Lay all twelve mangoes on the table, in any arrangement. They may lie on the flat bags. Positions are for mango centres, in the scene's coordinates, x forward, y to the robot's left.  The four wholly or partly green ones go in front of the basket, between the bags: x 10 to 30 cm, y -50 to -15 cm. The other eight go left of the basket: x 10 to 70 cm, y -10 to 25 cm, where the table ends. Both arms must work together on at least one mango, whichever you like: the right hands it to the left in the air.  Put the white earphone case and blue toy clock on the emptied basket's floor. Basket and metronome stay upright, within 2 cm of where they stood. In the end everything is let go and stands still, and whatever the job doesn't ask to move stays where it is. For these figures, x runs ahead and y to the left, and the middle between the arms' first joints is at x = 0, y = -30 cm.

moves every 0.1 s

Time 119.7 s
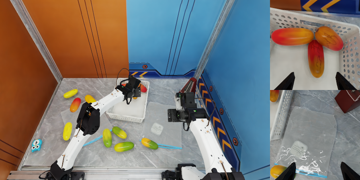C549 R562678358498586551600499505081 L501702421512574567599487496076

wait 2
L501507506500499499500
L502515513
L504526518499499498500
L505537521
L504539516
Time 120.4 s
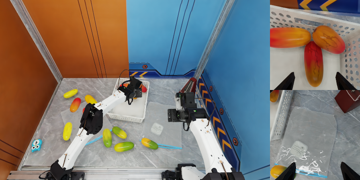C549 R562678358498586551600500504081 L503709424512574567599487496076

L503534513
L502525512
L503517513501499497500
L502510512502499496500
L500506510501499497500
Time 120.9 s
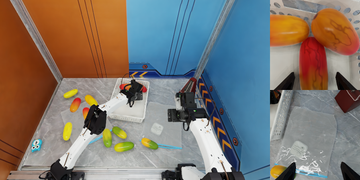C549 R562678358498586551600500504081 L504717426512574566599487497076

L498504508
L497505506
L497505506
L497505506
L497505505
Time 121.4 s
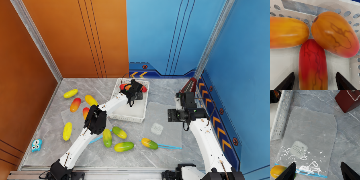C549 R562678358498586550600500504081 L504718427512574567599486497076

L498504503
hold
hold
L502499500
L502499500
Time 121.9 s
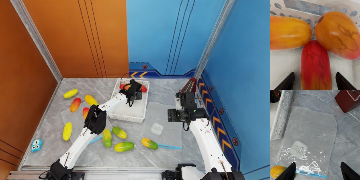C549 R562678358498586550600500504081 L504718428513574566599485497076

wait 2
L500502498
L500502498
L499502498
L500501498
L500502498
L500502498
L499502498
L499501499
hold
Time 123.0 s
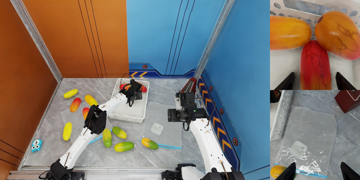C549 R562678358498586550600500504081 L504719428513574566599485497076

hold
hold
L500499500500500500460
L500499500500500500460
L500499500500500500480
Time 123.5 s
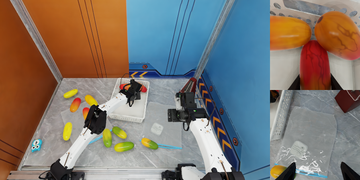C549 R562678358498586550600500504081 L504719428513574566599485497045

L500499500500500500492
L500499500500500500492
L500499500500500500492
L498485496
L496471492
L492455486
L489439481
L488420478503500498490
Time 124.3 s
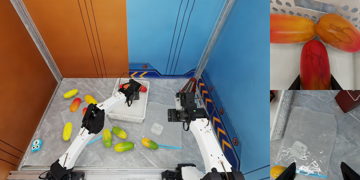C549 R562678358498586550600500504081 L500714423510577563599488498045

L488407477504500497490
L474413483504500497490
L461427489503500498490
L440458503500500500490
L423479518
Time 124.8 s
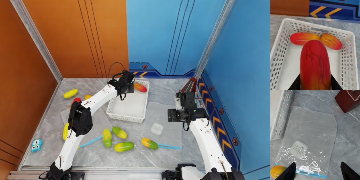C549 R562678358498586550600500504081 L488689419512576564599486498045

L412493530499500502490
L414495533
L424490532504504500490
L432486530507506499490
L435488531509506498490
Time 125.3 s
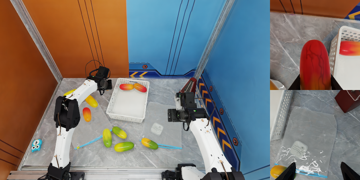C549 R562678358498586550600500504081 L451697430506581558599489505045

L434492533509506498490
L440499532510506499490
L447507532509506499490
L464524529507507500490
L477540527505507500490
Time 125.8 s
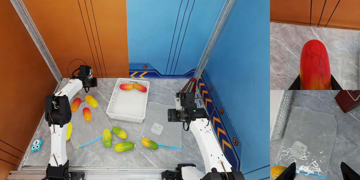C549 R562678358498586550600500504081 L425702440506578563599488505045

L492541523504506500490
L500533521506505500490
L506519519507505500490
L506511518508504500490
L505508515507503499490
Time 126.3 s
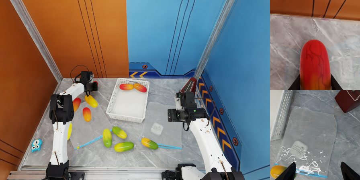C549 R562678358498586550600500504081 L423717444508578562599489502045

L504508514506502499490
L504504511505502499490
L504500509504502500490
L503497508504502500490
L503497508504502500490
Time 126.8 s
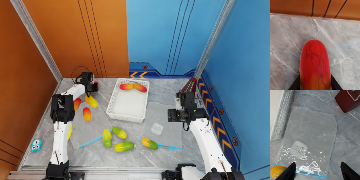C549 R562678358498586550600500504081 L423719445508577563599489502045

L503497508504502500534
L503497508504502500534
L503497507503502500521
L503496505503502499500
L502496503
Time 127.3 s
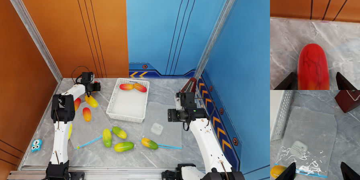C549 R562678358498586550600500504081 L424719447509575565599488500077

L502497501
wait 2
L500501498
L499501498
L499501498
L499501498
L499501498
hold
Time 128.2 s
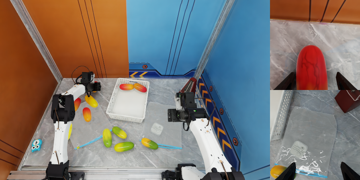C549 R562678358498586551600500504081 L424719447510575566599488499077

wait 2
L499497500
L500497500
L500497500
L500498500
L500498500
L500497501
L500497501
L500497501
L500497501
L500497501
L500497501
L500497501
L500497501
L500497501
L500497501
L498485498
L497472495
L497456491500501501500
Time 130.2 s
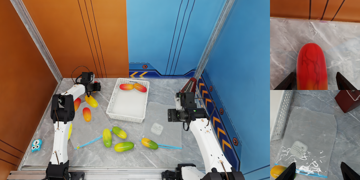C549 R562678358498586551600500504081 L424717446510576565599488499077

L498442488501502502500
L514439486503511509500
L531442485505521515500
L545453486506528521500
L557463486506533525500
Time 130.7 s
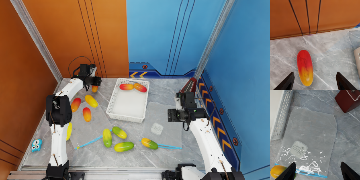C549 R562678358498586551600500504081 L433694442514572568598501480077

L559471487507535527500
L554474489508534529500
L550476490509533529500
L549477492511533529500
L550488492511533529500
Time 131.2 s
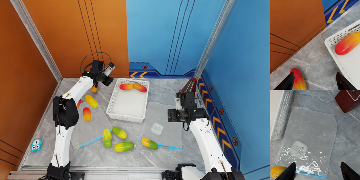C549 R562678358498586551600500504081 L457682439522568570575534443077

L552502492511533530500
L553518492510532530500
L553531494511532531500
L551544498511530529500
L548551501511528527500
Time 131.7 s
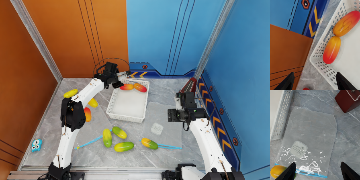C549 R562678358498586551600500504081 L479683435530565570531562428077

L538550503510522523500
L530546503509518519500
L516535504506511512500
L507528505503506508500
L501524505501502505500
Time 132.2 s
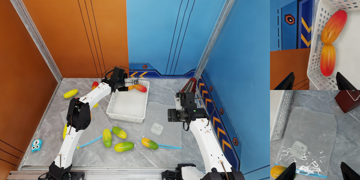C549 R562678358498586551600500504081 L489689435532563570506573432077

L501525504499501503500
L500526503498500503500
L500527502497500503500
L500525501497500502500
L499516500
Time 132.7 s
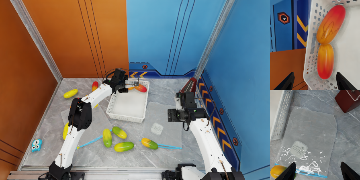C549 R562678358498586551600500504081 L489695436531565569503572431077

L499505500
L500498500
L501497500
L500498500
hold
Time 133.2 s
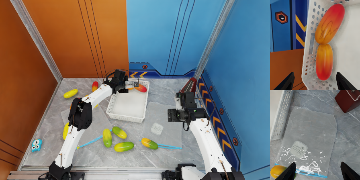C549 R562678358498586551600500504081 L489696436531565569504572431077

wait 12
L499506502501500501500
L499514505501501503500
L498524509502501504500
L499532513503502504500
L499539514502501503500
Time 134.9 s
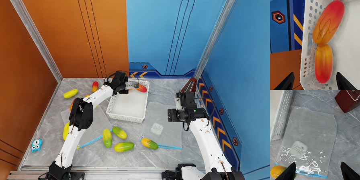C549 R562678358498586551600500504081 L489700437530565570501573432077

L498541513501501503500
L497534512
L497526511
L497520511
L497518511
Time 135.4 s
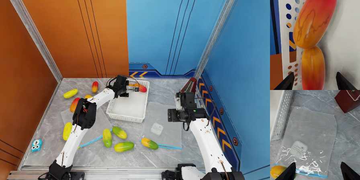C549 R562678358498586551600500504081 L489711439530566569499572431077

L497513510
L497510508
L497505508
L497503508
L497503507
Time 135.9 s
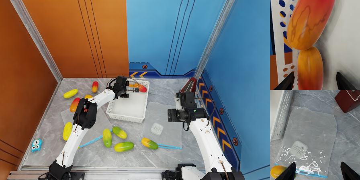C549 R562678358498586551600500504081 L489713439530566569499573431077

L497503507
L497503506
L498501505
L499501502
hold
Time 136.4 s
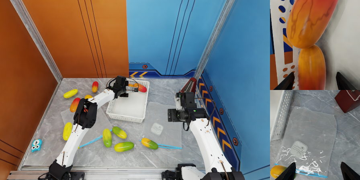C549 R562678358498586551600500504081 L488714441529565570499574432077

hold
hold
L501502502
L501503504
L501504506499500500492
L499507506499500501492
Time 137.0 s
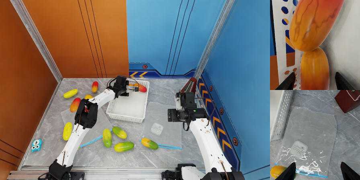C549 R562678358498586551600500504081 L489714444530563572500575434072

L497508506498500501490
L496508504497500501494
L497506501497500501493
L498505498497500501500
L499505496497500501500
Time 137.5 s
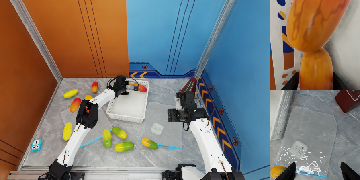C549 R562678358498586551600500504081 L488715446529563572500575434060

L500503496
L500503496
L500503496
L500503497497500501484
L500503497498500501484
L500501498499500500491
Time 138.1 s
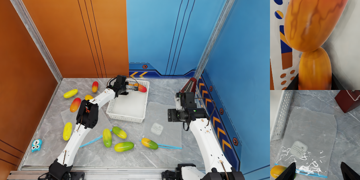C549 R562678358498586551600500504081 L488716446529565571499574433051

L501501498499500500494
L500501498499500500494
L500501498499500500494
L500488493499500500504
L500475488
L500461480
L499446474
R495500506501496498485 L501429468
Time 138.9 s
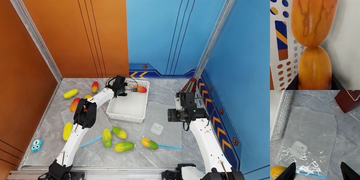C549 R562678358498586551600500504078 L485714439526570567497569428051

R490500513501493496485 L506412464505500497500
R480499527503486493492 L507403460507500496500
R473496539505481489500 L504403458506499496500
R465494553508476486500 L478424459502491495500
R460493562510474483500 L452445460497483495500
